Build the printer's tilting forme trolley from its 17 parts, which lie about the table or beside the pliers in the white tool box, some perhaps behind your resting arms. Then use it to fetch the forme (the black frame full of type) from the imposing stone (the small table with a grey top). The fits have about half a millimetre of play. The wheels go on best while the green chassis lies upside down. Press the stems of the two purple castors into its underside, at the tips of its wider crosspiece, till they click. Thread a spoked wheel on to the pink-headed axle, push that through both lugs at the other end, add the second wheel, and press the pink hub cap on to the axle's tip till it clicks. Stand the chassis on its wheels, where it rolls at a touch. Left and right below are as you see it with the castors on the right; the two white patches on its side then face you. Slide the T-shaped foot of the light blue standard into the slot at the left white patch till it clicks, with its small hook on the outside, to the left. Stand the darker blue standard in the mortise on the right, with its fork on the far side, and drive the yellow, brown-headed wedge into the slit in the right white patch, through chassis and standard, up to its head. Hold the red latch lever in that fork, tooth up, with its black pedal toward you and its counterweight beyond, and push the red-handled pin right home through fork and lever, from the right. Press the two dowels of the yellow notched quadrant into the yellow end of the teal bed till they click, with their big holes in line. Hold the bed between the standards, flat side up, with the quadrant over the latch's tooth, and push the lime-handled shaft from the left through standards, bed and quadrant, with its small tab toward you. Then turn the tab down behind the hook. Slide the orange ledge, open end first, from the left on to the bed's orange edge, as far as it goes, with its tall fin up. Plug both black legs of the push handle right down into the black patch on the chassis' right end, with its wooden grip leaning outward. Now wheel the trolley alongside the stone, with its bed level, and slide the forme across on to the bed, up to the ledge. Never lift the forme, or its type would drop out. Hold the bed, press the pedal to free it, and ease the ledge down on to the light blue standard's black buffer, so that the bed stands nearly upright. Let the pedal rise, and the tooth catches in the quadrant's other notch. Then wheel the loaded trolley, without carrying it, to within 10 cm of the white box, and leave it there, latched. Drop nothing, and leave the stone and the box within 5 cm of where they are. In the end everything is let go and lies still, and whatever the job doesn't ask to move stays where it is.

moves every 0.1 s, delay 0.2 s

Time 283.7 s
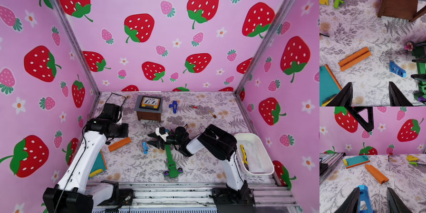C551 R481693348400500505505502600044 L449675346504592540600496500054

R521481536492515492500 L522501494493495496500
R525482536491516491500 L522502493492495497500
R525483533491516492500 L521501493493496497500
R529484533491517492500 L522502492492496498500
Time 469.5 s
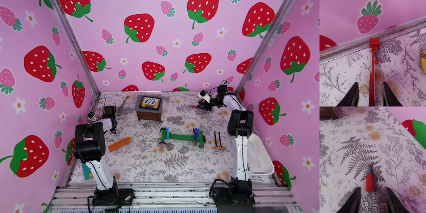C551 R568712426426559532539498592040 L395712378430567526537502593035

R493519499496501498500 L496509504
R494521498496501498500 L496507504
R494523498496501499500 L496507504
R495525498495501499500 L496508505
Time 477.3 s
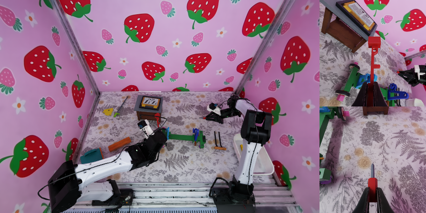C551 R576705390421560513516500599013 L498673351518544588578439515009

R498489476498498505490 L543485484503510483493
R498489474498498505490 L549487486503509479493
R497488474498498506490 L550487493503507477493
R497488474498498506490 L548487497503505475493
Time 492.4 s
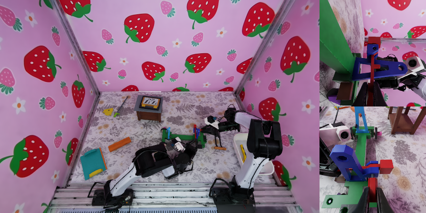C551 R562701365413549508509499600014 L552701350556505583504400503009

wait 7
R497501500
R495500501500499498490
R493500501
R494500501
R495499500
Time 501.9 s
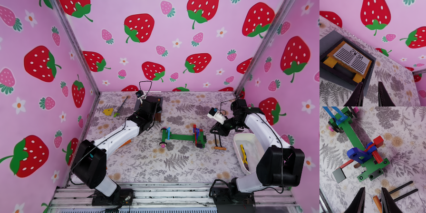C551 R571685355447583520560519578027 L488663391508546589584448519022

R508494499500510493500 L475492516497501508500
R509493500501510493500 L476493512496502508500
R510494500501511493500 L474494511495503508500
R511492499501512493500 L468493514494503509500
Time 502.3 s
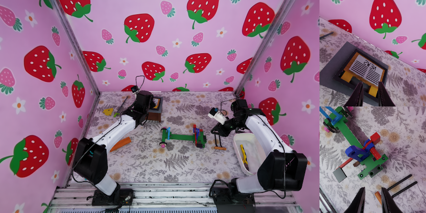C551 R572684354452585522567518572027 L478664396502551586588459523022

R509492499502510494500 L474491511496502506500
R509493499502510494500 L475492508496503506500
R509493499501511494500 L473494507495503507500
R510493499501513493500 L467493509494503508500
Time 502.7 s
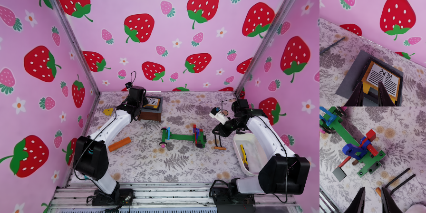C551 R574682353457587525573517566027 L467665400496557582591469526022

R509493500502511494500 L472492508496502506500
R510492500503511494500 L473492505495503505500
R511492500503512494500 L472493503494504505500
R511491500503513493500 L466493505494504506500
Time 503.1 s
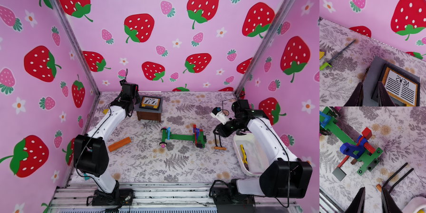C551 R575681352462588527579516560027 L456666403491562578593478528022

R509492501503510494500 L472492504496502504500
R510493501503511494500 L473496502495503504500
R511492500503512494500 L473498502494504504500
R512491500504513494500 L466498504494504504500
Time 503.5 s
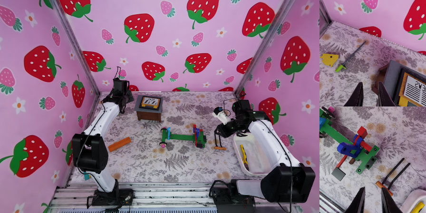C551 R576680351467589530584513553027 L444666404487567573594486530022

R511491501504511495500 L473496503496502503500
R511491501504512495500 L475501505496503502500
R511492501504512495500 L477507507496504502500
R512490500504514494500 L473512511496504502500
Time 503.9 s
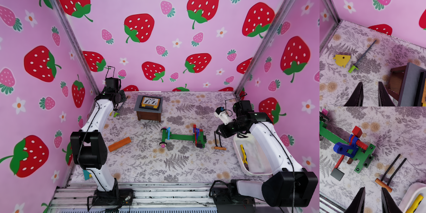C551 R578679350471590533588511546027 L433669404484572568595492531022

R511491501504511495500 L478507508498503502500
R511490501505512495500 L482509510499503501500
R512490501505513495500 L485510514500503501500
R513488500506514495500 L481516518500503501500
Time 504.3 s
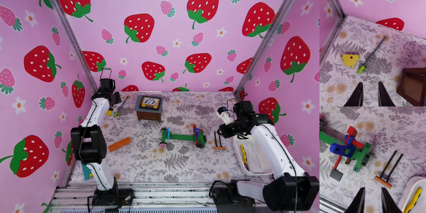C551 R579677349476590536592509538027 L424676406483577562595497530022

R511490502506511495500 L484509516
R512491502505512495500 L482509516503502500500
R512491501505512495500 L483508518505502500500
R513489501506514495500 L480515521504502500500
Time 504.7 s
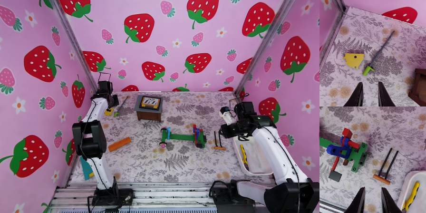C551 R581676348481590539595507530027 L418686407482581557596501529022

R511489501506512496500 L485511517504502500500
R512489501507512496500 L484513515503502500500
R513489501507513496500 L483512516504503501500
R513488501507513496500 L480516516504502501500
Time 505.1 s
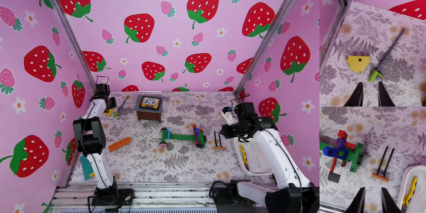C551 R582674347485590541597506522027 L412694410482582555596502528022

R511488503507511496500 L483514514503502500500
R511489503506511496500 L487511512503502500500
R511490503506510496500 L490505511504502500500
R511490503506510496500 L491503512505502500500
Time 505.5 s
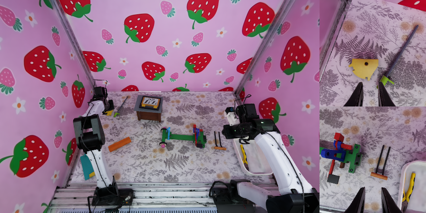C551 R583673346489589544599505514027 L406703411482583553596503528022

R510489503507509496500 L491503511505502499500
R509490504507508496500 L492503509504501499500
R509490504506507497500 L494502508504501499500
R509491505506507497500 L496502508503501499500
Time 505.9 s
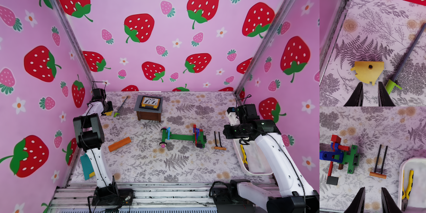C551 R584672346493589546600504509027 L403707412482583553596504527022

R509491505506507497500 L496502508503501499500
R509490504506507496500 L495502507503501499500
R509490504507506496500 L495501507503501499500
R508490504506506496500 L496497508504501499500
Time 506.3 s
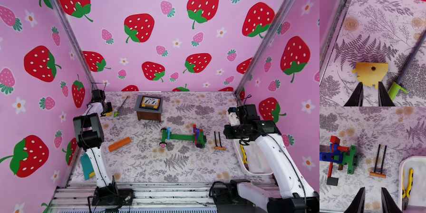C551 R585672345494589546600504506027 L401710412482583552596504526022

R508491505506505496500 L498495508504501499500
R507491506506504497500 L500493508504501499500
R507491506506504497500 L500493508504501499500
R507491506506504497500 L500493508504500499500
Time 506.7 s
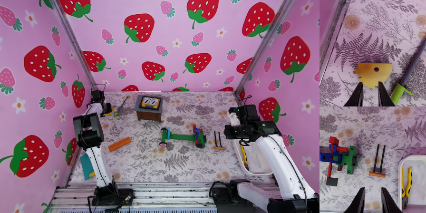C551 R585672345495588547600504504027 L400711412482584552596504526022

R506492506506504497500 L500493508504500499500
R504494506505503498500 L500493507504500499500
R502496505503501499500 L499494506503500500500
R501498504 L499494504
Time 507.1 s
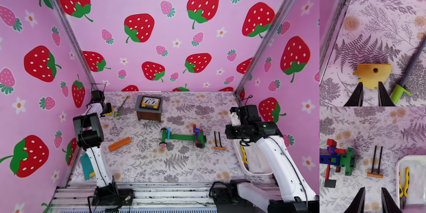C551 R586671345498587549600501501027 L400711413483583553597504525022

L499496503
L499498501
hold
hold
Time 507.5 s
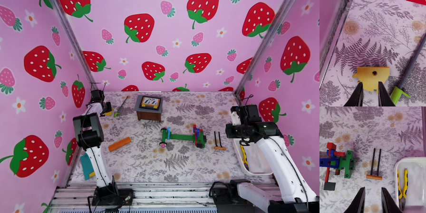C551 R587670346499586551600501501027 L400710414483582555597503525022

hold
L500500500500500500540
L500500500500500500540
L500503500500500499540
L500505501500500499532
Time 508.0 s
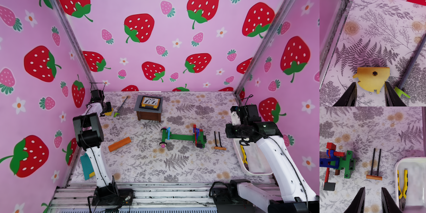C551 R587670346499586551600501501027 L400709414483582555597503525052

L500508502500500499522
L500511503500500499507
L501509502
L501508502
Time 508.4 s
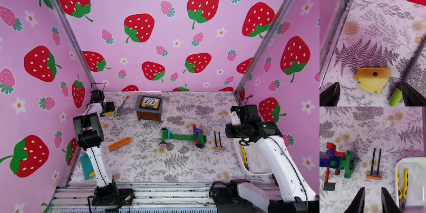C551 R587670346499586551600501501027 L400711415483582555597503525093

L501508503
L501510503
L501513502
L501510502
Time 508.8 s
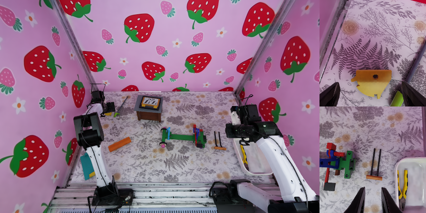C551 R587670347499586551600501501027 L400712415483581556597502526093

L501508502
L501508503
L501510503
L502511504
